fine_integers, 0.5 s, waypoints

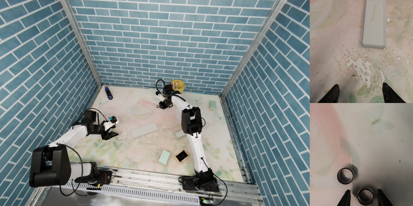R 544 -80 20, 31 33 -89, 73 -69 0, 37. L 260 227 89, 34 -61 -71, -86 -51 2, 60. Camera -122 -42 861, 64 2 -77, 5 -100 2
54382,-7963,1999,-26512,-11425,-6312,3700,25995,22734,8875,22607,-12717,9068,5996

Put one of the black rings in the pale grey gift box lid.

54277,-8298,1110,-26534,-11449,-6258,3606,26004,22735,8878,22608,-12717,9068,5968
